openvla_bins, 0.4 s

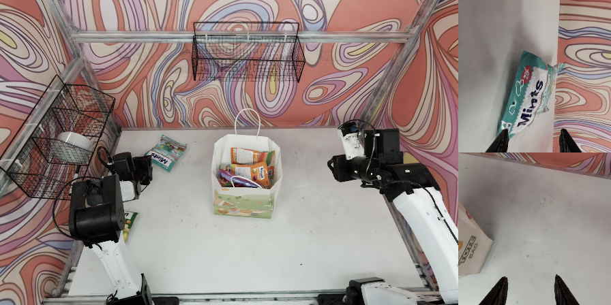R 314 30 750, -15 -8 99, 98 -15 13, 39. L -314 41 1014, 10 -35 93, 5 -93 -35, 43. Camera 880, 0 -64 -77

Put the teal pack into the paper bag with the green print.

141 135 132 129 137 140 108 128 128 128 128 128 128 119
